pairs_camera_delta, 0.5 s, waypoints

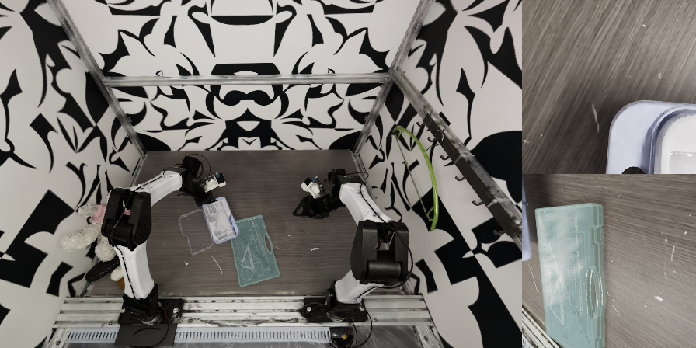R 145 148 842, -66 42 62, 74 24 62, 39. L -210 113 978, 42 45 79, 48 63 -61, 7. Camera 889, 0 -62 -78

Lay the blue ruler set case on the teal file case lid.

R: position x=+0 y=+0 z=+0 grip=+1 | L: position x=+101 y=+44 z=-57 rotation rx=+3.3 ry=+3.1 rz=+2.9 grip=-7
